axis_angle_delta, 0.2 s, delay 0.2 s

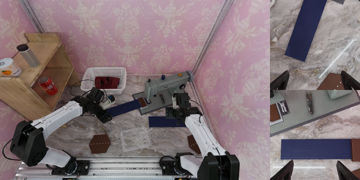R 279 -296 142, 49 0 -87, -1 -100 0, 80. L 281 131 131, 26 -31 -91, -75 -66 1, 95. Camera -128 -55 867, 63 0 -77, 0 -100 0

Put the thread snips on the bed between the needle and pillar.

done
